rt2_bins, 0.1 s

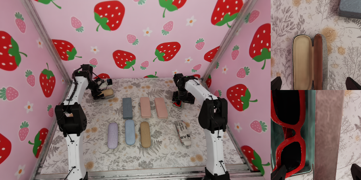R 475 -306 56, 8 -35 -93, -43 -86 28, 95. L 541 266 112, 31 -32 -89, -94 -26 -23, 95. Camera -43 74 805, 65 -4 -76, -4 -100 2

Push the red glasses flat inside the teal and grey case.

0 127 129 127 130 129 128 2 128 128 128 128 128 128 2
